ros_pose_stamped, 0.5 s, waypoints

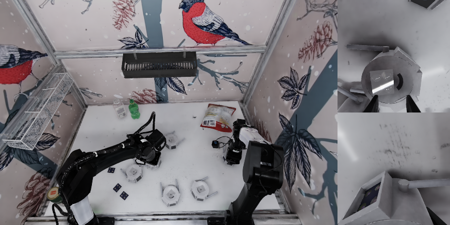R 315 -375 38, -1 0 -100, 94 -35 -1, 78. L 285 51 76, 22 -5 -97, -32 -95 -3, 34. Camera -97 -62 895, 65 2 -76, 0 -100 -3
right_pose: {position: {x: 0.3153, y: -0.3745, z: 0.0379}, orientation: {x: -0.820, y: -0.572, z: 0.003, w: 0.001}}
right_gripper: {position: 0.0777}
left_pose: {position: {x: 0.2852, y: 0.0508, z: 0.0758}, orientation: {x: 0.980, y: -0.164, z: 0.114, w: 0.005}}
left_gripper: {position: 0.0344}

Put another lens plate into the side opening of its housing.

right_pose: {position: {x: 0.3184, y: -0.3745, z: 0.0297}, orientation: {x: -0.820, y: -0.572, z: 0.002, w: 0.000}}
right_gripper: {position: 0.0657}
left_pose: {position: {x: 0.2922, y: 0.0503, z: 0.0909}, orientation: {x: 0.978, y: -0.152, z: 0.139, w: 0.020}}
left_gripper: {position: 0.0354}
